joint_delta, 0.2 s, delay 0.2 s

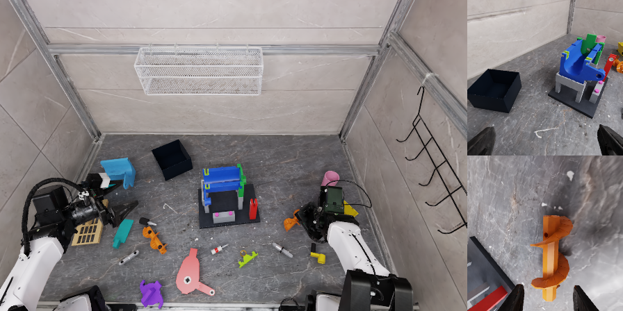R joints -8 70 34 -24 -13 47, 284 -307 73, 50 16 -85, -65 -58 -49, 45. L joints 19 58 32 -9 63 31, 288 247 217, 65 -72 -24, -74 -67 0, 94. Camera -115 -77 873, 65 1 -76, 1 -100 0

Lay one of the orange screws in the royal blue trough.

R500489484523519510499
